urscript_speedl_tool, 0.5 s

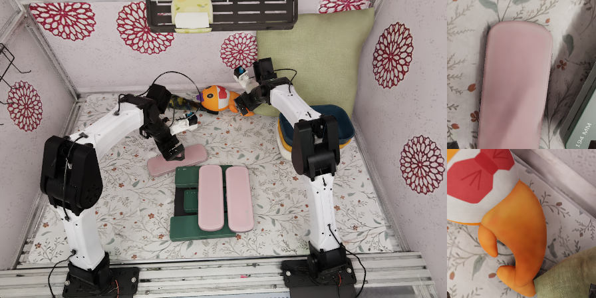R 91 722 734, -28 76 58, 77 -19 61, 93. L -160 733 522, 29 95 14, 46 -1 -89, 92. Camera 838, 0 82 57, 100 0 0

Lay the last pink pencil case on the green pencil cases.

speedl(in_tool([0.000, 0.000, 0.000, 0.00, 0.00, 0.00]), a=5) # right
rq_move(0) # right
speedl(in_tool([-0.005, -0.013, 0.002, 0.02, -0.01, -0.02]), a=5) # left
rq_move(0) # left
